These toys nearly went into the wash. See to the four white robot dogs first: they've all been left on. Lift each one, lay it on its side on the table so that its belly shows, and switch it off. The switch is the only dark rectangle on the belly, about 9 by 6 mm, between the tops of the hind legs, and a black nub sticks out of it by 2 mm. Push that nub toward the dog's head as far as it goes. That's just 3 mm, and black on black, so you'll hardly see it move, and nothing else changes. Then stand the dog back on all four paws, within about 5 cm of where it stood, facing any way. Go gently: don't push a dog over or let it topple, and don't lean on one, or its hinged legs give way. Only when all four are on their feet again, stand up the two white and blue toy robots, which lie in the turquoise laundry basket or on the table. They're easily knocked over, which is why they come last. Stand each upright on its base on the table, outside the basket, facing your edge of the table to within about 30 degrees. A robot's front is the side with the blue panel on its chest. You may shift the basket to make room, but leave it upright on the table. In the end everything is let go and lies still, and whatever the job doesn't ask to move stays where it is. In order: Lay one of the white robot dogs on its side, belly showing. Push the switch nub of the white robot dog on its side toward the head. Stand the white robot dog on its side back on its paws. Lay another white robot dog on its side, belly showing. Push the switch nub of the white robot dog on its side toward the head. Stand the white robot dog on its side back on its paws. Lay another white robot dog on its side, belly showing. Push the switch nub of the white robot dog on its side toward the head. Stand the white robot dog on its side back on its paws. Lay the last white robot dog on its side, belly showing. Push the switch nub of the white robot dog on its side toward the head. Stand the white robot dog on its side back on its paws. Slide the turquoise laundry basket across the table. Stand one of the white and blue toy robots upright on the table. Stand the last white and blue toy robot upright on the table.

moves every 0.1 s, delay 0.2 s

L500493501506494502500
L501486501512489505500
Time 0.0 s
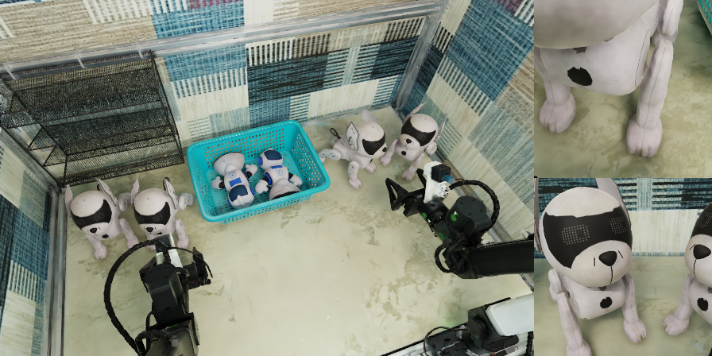C555 R588668371466509594594506534092 L443690327477549584596499526092

L501478501517484507500
L496470501522480508500
L493464499525477508500
L495461496527475508500
L496465494524478506500
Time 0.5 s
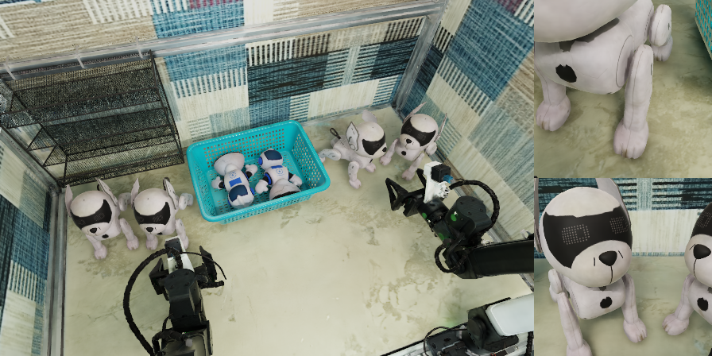C555 R588668371466509594594506534092 L447689327467539586594501535092

L494469494521481504500
L492473493518483503500
L494478492515485503500
L498483492513487502500
L498486492512489502500
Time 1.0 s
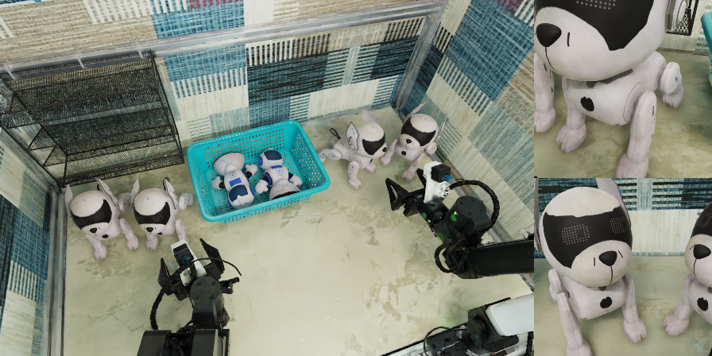C555 R588668371466509594594506534092 L449682327450518585586499551092

L496488493509491501500
L494490494507493501500
L495491495505495500500
L496494496504496500500
L497497497502497500500
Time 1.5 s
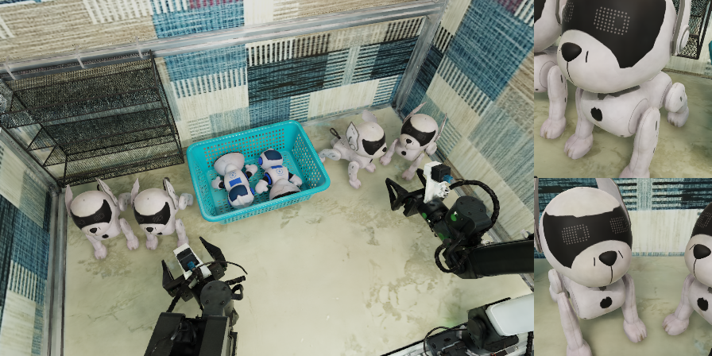C555 R588668371466509594594506534092 L450679326443510582582495558092

L498497497502498500500
L499499498
hold
hold
hold
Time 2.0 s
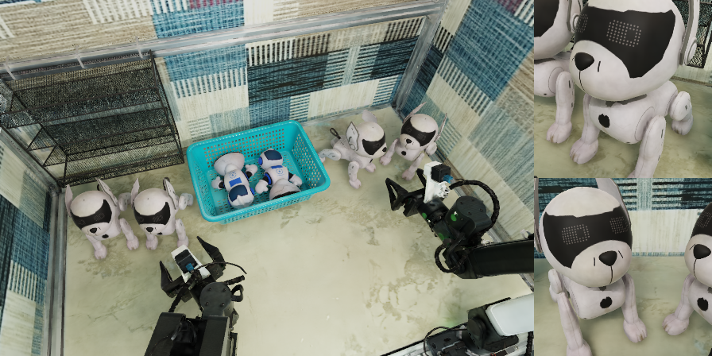C555 R588668371466509594594506534092 L449677325441508580580494559092

hold
L492502512
L483502525
L477502537500502500500
L475501542500504500500
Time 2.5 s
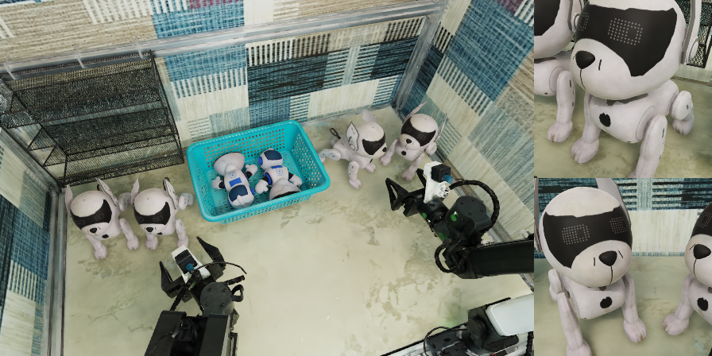C555 R588668371466509594594506534092 L448678326440508580580494560092

L486503531499505500500
L486505531498505501500
L483505533498504501500
L484503528498503501500
L485501524498502501500
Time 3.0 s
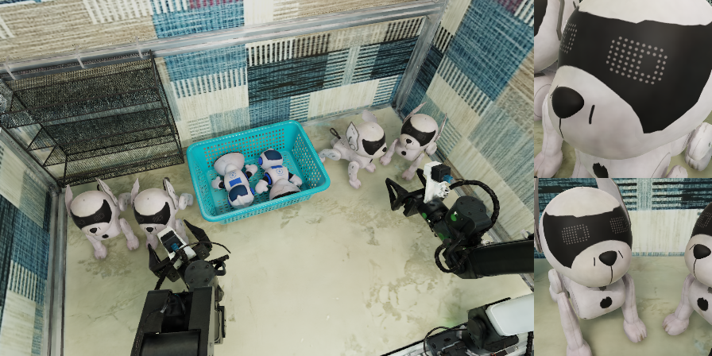C555 R588668371466509594594506534092 L439679337440506579579492561092

L488501522498503501500
L488501522498502501500
L488502519498502501500
L494502513497502501500
L496501509497502501500
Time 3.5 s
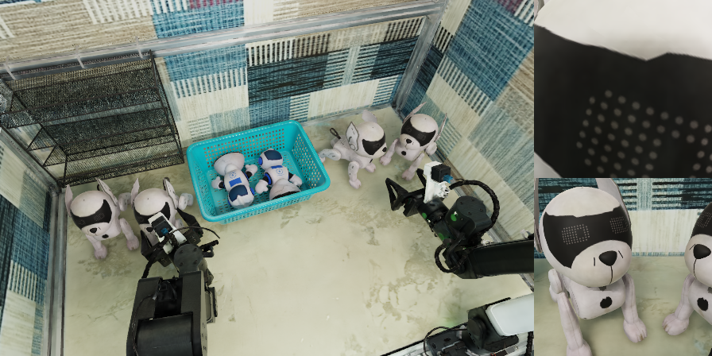C555 R588668371466509594594506534092 L433679345440506579579491561092

L497500507498502501500
L497499507498502501500
L497498507499502501494
L497498507499502501494
L498499505499502501480
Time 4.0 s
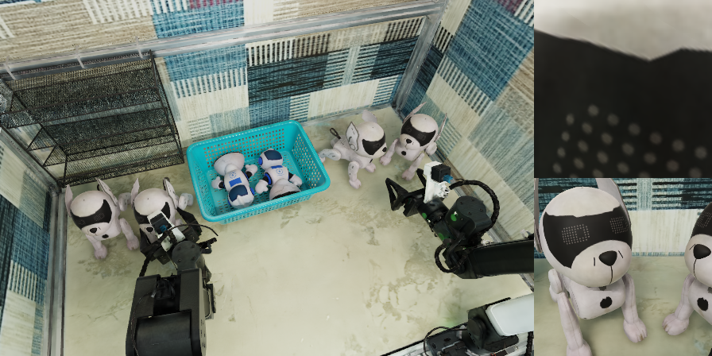C555 R588668371466509594594506534092 L432680347440507580579491560091

L499500503499501501483
L500501502499501501460
L499501502499500501460
L500493501499500501460
L500486499499500501460
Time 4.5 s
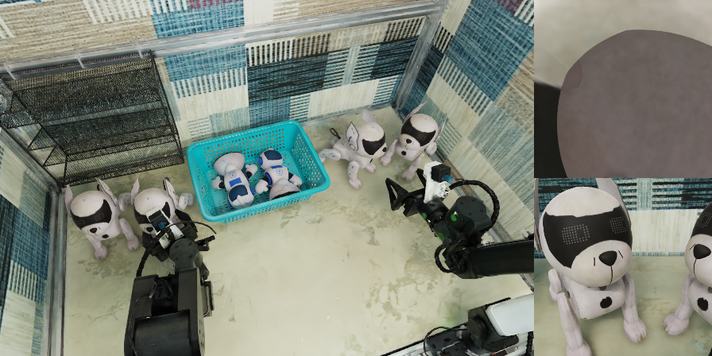C555 R588668371466509594594506534092 L431679348441506580580492559074

L500479498
L500471498
L500473498
L500475499504499501490
L500476500506499501490
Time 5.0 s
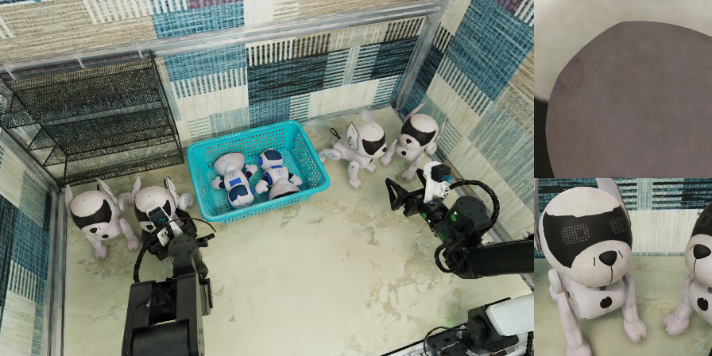C555 R588668371466509594594506534092 L431678348442511581581495559073

L500476500507499501490
L500476500507499501490
L499476500507499501490
L499477500507499501490
L499478500508499501490
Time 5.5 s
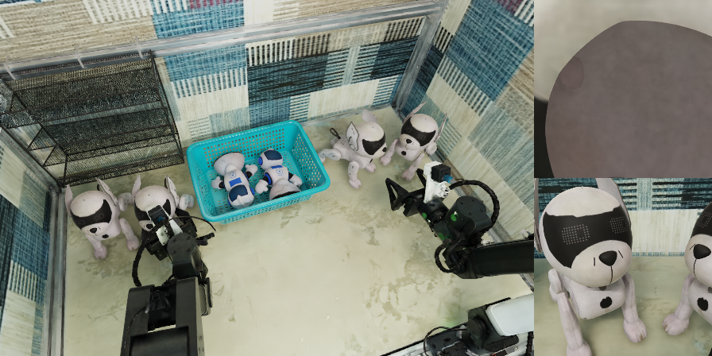C555 R588668371466509594594506534092 L432678348442512580581496559073

L499479501508499501490
L499482501507499501490
L499485501507499501490
L499487501506499501490
L500490501505500501490
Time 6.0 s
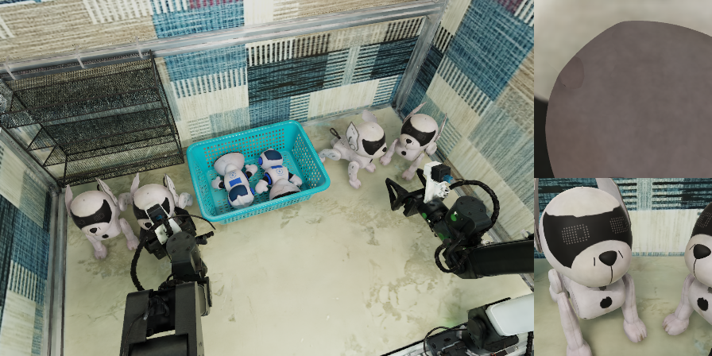C555 R588668371466509594594506534092 L431675348441511580580495559073

L500494501
L500497501
hold
L501502501
L501502501
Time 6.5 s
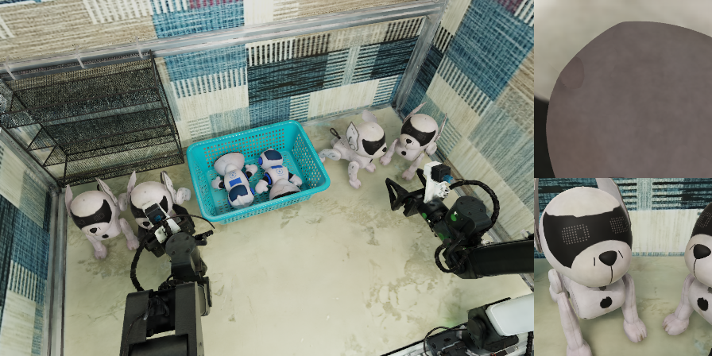C555 R588668371466509594594506534092 L431672348441506580580493560073

L501502501
L500502501
L501502501
L501502501
L501503501
L501503500
L497503489500496492490
L493504476501491485490
L492504465502487479490
L492508456503485476490
L495516456503485473490
L497524457502486471490
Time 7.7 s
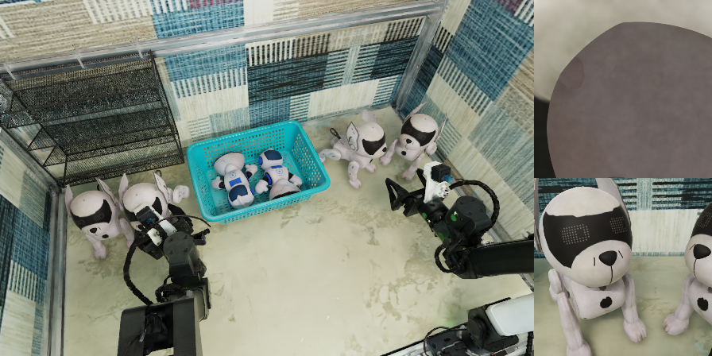C555 R588668371466509594594506534092 L430667344438508578575481563073

L501527460502488471490
L504527462503490471490
L507527466503492471490
L508528468503493470490
L509531471503494470490
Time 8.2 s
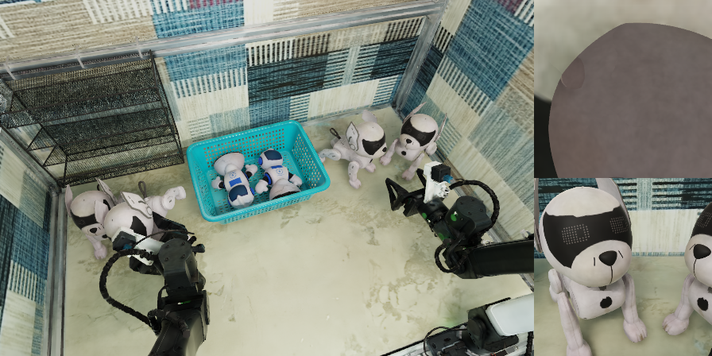C555 R588668371466509594594506534092 L430664332433519572557450565073

L509534473502496469490
L509538475501496469490
L509540476500497469490
L507541476500496469490
L508541477500496468490
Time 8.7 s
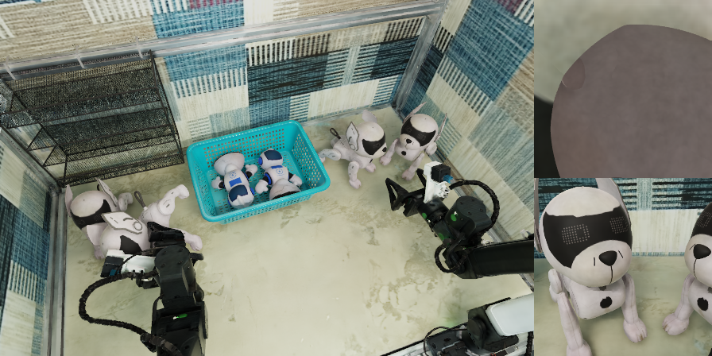C555 R588668371466509594594506534092 L434664326439530573533426558073

L509541478500497468490
L510541478500497468490
L510543478499497468490
L510544480499497468490
L510545481499498467490
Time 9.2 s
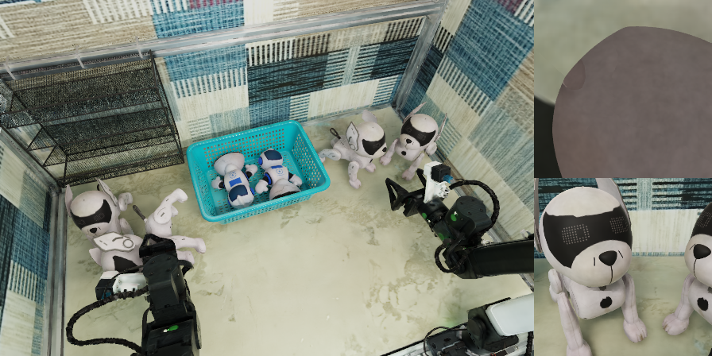C555 R588668371466509594594506534092 L436669321450542576504414550073

L511545483498498467490
L509543485498497470490
L507541487498497473490
L507543488496498480490
L506544489494498486490
